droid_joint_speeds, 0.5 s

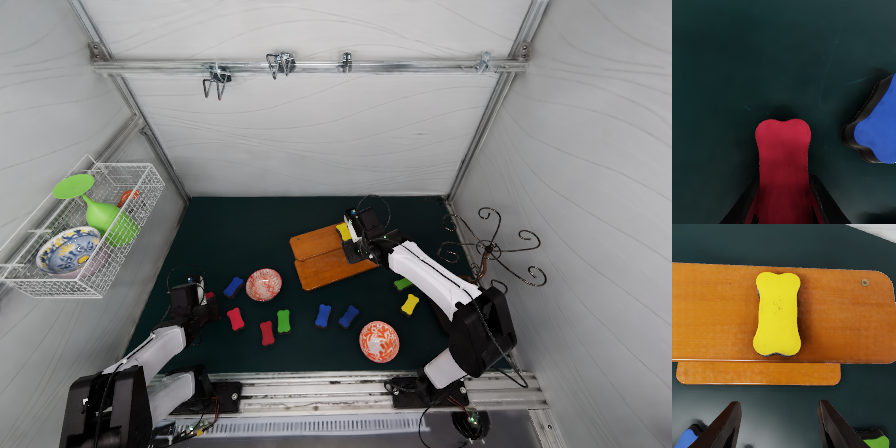R joints 30 88 71 -36 6 6, 364 -120 177, 57 20 -80, 36 -93 2, 53. L joints 9 62 14 -5 -4 -4, 249 356 23, 60 15 -79, 26 -97 1, 31. Camera -131 -45 879, 64 -2 -76, -2 -100 1

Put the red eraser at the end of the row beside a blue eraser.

[-0.01, 0.00, -0.01, 0.01, -0.01, 0.00, 0.40, 0.01, 0.01, 0.02, -0.03, 0.01, 0.00, 0.81]
